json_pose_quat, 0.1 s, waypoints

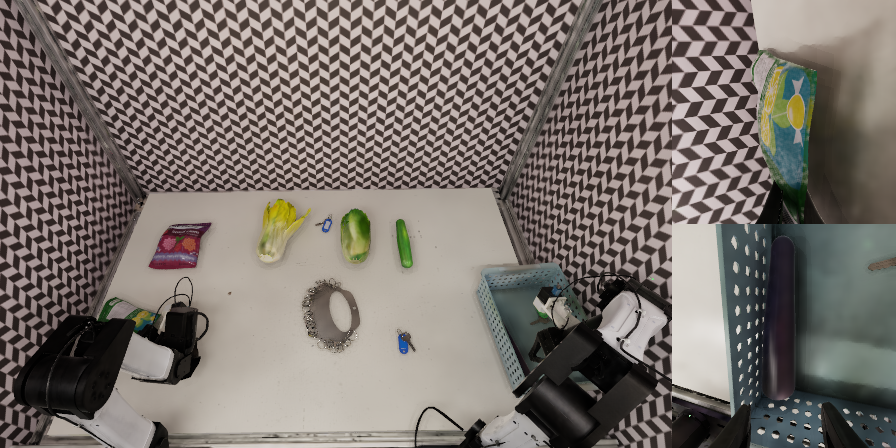R 181 -472 102, 11 23 -97, 16 -96 -21, 48. L 251 432 24, 35 87 -35, -14 -32 -94, 9. Camera -109 -48 883, 64 0 -77, -1 -100 -1
{"right": {"position": [0.181, -0.472, 0.102], "rotation": [0.112, -0.989, -0.074, -0.064], "gripper": 0.048}, "left": {"position": [0.251, 0.432, 0.024], "rotation": [0.559, -0.807, 0.161, -0.105], "gripper": 0.009}}

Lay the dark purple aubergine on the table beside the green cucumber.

{"right": {"position": [0.191, -0.468, 0.080], "rotation": [0.122, -0.988, -0.069, -0.066]}, "left": {"rotation": [0.561, -0.806, 0.159, -0.105], "gripper": 0.004}}
